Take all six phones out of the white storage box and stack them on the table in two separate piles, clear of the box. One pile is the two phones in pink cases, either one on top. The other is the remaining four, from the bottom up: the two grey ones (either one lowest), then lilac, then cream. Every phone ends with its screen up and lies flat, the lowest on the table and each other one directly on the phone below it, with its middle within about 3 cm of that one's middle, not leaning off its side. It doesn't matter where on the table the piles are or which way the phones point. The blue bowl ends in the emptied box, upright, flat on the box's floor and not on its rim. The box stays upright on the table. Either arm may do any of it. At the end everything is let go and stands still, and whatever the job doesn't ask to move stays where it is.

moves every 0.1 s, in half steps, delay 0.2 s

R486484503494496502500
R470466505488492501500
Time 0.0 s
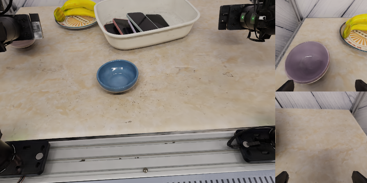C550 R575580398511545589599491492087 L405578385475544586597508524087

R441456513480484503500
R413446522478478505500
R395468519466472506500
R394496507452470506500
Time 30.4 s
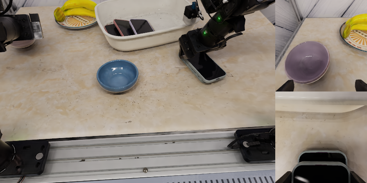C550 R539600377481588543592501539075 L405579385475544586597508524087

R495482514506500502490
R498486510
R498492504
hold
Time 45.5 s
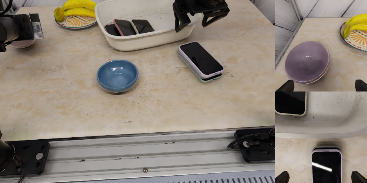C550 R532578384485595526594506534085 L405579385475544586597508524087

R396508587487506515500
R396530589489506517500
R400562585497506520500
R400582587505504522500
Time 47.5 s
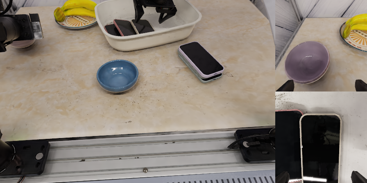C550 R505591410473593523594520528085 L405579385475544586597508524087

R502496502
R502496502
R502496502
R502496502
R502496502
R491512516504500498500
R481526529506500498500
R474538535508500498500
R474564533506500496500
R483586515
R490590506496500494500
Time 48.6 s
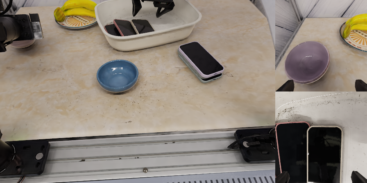C550 R501589415470591529593521530085 L405579385475544586597508524087

R494576502498500494500
R498568500496502494500
R507570486491502490500
R513572475485502487500
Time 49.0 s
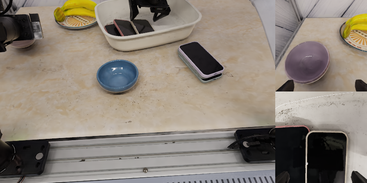C550 R500592416470591529593521530085 L405579385475544586597508524087

R513572475485500487500
R513570477485500487500
R513568479487500487500
R511568481489500489500
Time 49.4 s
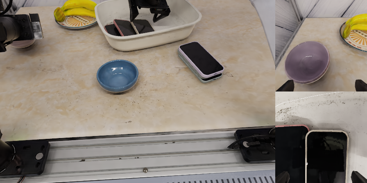C550 R500593415470591528593521530085 L405579385475544586597508524087

R509566482489500489500
R509566484489500489500
R507556486490500492500
R506536490494500494500
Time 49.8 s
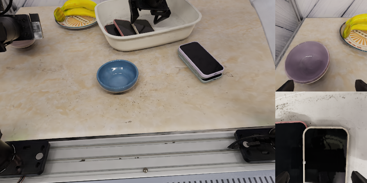C550 R501598414473593525594520529085 L405579385475544586597508524087

R504512496
hold
hold
R500498502502500500475
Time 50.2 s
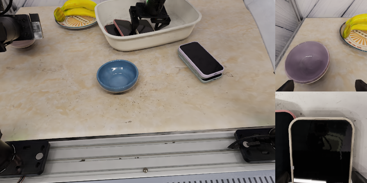C550 R502601413474594523594519529085 L405579385475544586597508524087

R500498502502500500475
R500498502502500500485
R500498500500500500486
R500498500500500500486
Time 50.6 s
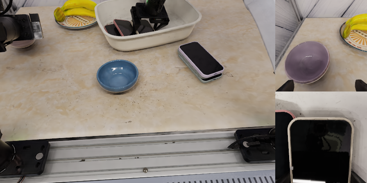C550 R502601413475594523594518529075 L405579385475544586597508524087

R504470502
R506444502
R506400502502498498490
R502354506506498496490
R504320504512496499490
R510310492512494497490
R532336468518494499490
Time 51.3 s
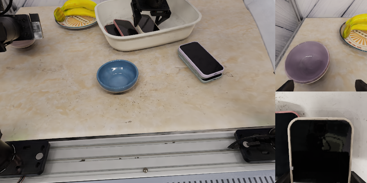C550 R502589414477594524595515529075 L405579385475544586597508524087

R546346456528494503490
R572384427526494503490
R580402424528494505490
R586424422528494505490
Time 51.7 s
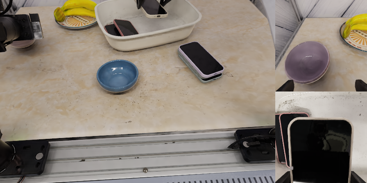C550 R511573402481595526594510532075 L405579385475544586597508524087

R590442422526494503490
R594450426524496503490
R594450428524496503490
R587456434528496503490
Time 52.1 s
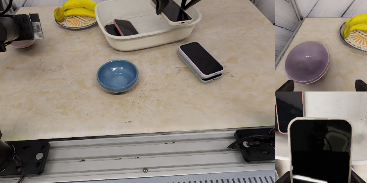C550 R525571385483595527593507535075 L405579385475544586597508524087

R583466438530494501490
R562500463528494501490
R541526488526494503490
R515550517522496505490
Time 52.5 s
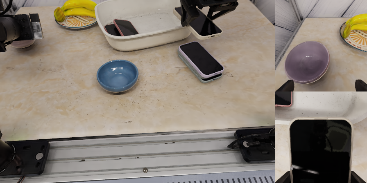C550 R541573369484593533593502537075 L405579385475544586597508524087

R498556532522496505490
R490540540522498507490
R488530541520500507490
R490516536516500507490
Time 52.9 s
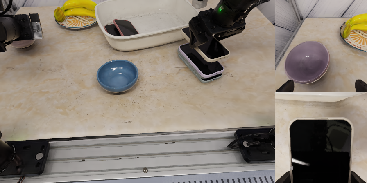C550 R543586366485593533592501539075 L405579385475544586597508524087

R493506530514500505490
R499502512504500502490
R506502492494500498490
R506496492
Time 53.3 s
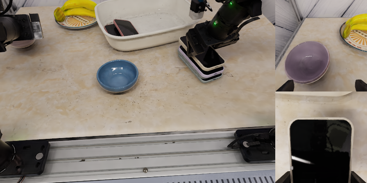C550 R543592367486593534592500539075 L405579385475544586597508524087

R504492496
R502490504
R500488508
R500486510
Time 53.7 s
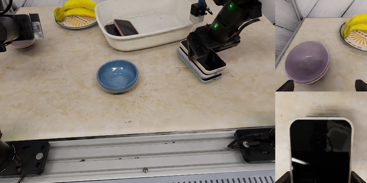C550 R544593365487594531592500539075 L405579385475544586597508524087

R500486510
R498486510
R497486512
R497486512506500504490
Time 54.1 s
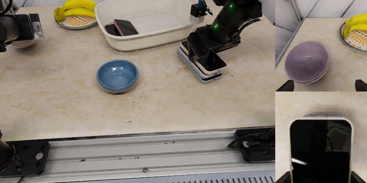C550 R544593365487595530592500539075 L405579385475544586597508524087

R497486512506500504490
R496488510
R494488510
R494488508
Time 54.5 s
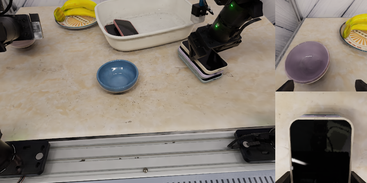C550 R545593365488594531592500538075 L405579385475544586597508524087

R496492506
R496494504
R496498502
hold
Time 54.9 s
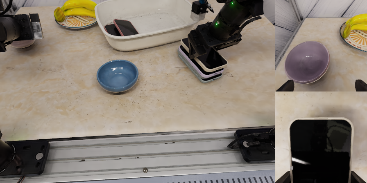C550 R544591366487594532592500539075 L405579385475544586597508524087

hold
hold
R498510498
R500520498
R500522498
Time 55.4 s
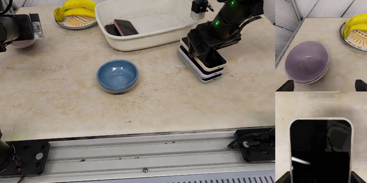C550 R544591366486593533592500539075 L405579385475544586597508524087

R502526492
R505528486494500496514
R507530484492500496512
R507528484490500496510
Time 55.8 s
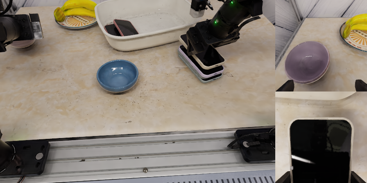C550 R543591368485592536592500539076 L405579385475544586597508524087

R511530481490500496500
R509532478488500493500
R509530478488500493500
R514504465482500493500
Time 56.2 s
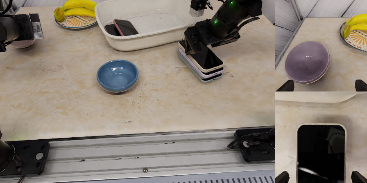C550 R543592368485592536592500539086 L405579385475544586597508524087

R520476451476500493500
R485442487480500499500
R440410535490500508500
R404408577497502518500
